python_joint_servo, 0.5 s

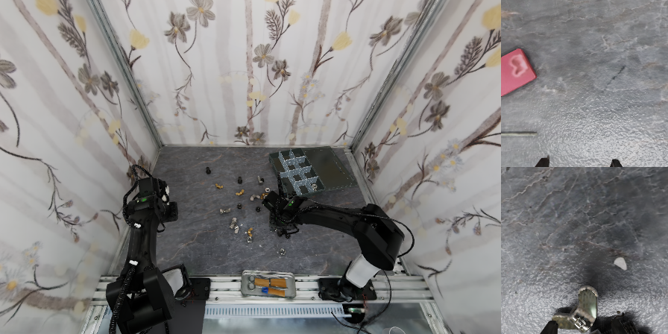R joints 49 97 60 -40 11 54, 243 -67 50, 28 4 -96, -9 -99 -7, 31. L joints 20 64 50 -55 5 8, 237 376 137, 37 5 -93, 17 -98 1, 40. Camera -130 69 884, 63 -1 -77, 0 -100 2
right.servo_j([0.856, 1.697, 1.048, -0.694, 0.185, 0.934])
right.gripper.move(0.031)
left.servo_j([0.356, 1.124, 0.880, -0.952, 0.093, 0.132])
left.gripper.move(0.040)

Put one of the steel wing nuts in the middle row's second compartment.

right.servo_j([0.829, 1.865, 1.124, -0.704, 0.182, 0.930])
